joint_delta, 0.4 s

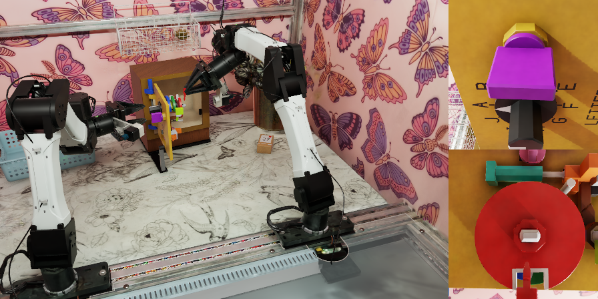R joints 10 126 128 -78 -58 105, 423 -86 259, -2 86 -50, -100 -3 -1, 13. L joints -14 108 52 55 58 92, 403 62 210, 32 -95 1, 1 0 -100, 42. Camera -685 148 715, 82 -26 -51, -30 -95 0

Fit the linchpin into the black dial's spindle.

R512469450552502521487 L500500500500500500501
